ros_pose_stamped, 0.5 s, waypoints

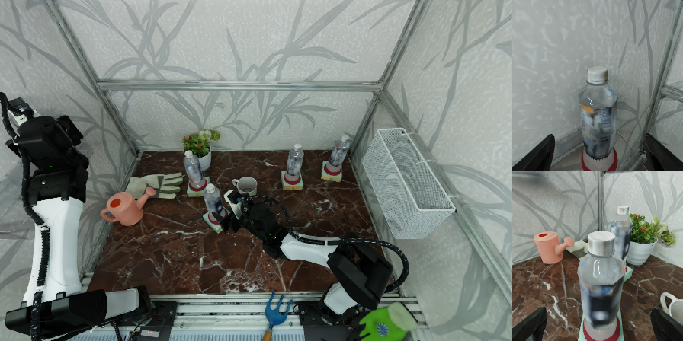R 297 46 200, 63 76 -18, 77 -64 0, 94. L 335 494 510, 62 79 -1, 79 -62 -1, 84. Camera -114 -55 896, 63 -1 -77, 0 -100 1
right_pose: {position: {x: 0.2974, y: 0.0465, z: 0.2000}, orientation: {x: -0.694, y: -0.329, z: -0.580, w: 0.272}}
right_gripper: {position: 0.0941}
left_pose: {position: {x: 0.3346, y: 0.4939, z: 0.5097}, orientation: {x: -0.639, y: -0.308, z: -0.632, w: 0.311}}
left_gripper: {position: 0.0840}

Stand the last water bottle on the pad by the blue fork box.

right_pose: {position: {x: 0.2891, y: 0.0364, z: 0.1989}, orientation: {x: -0.703, y: -0.334, z: -0.568, w: 0.266}}
right_gripper: {position: 0.0950}
left_pose: {position: {x: 0.3347, y: 0.4940, z: 0.5095}, orientation: {x: -0.640, y: -0.308, z: -0.632, w: 0.311}}
left_gripper: {position: 0.0846}
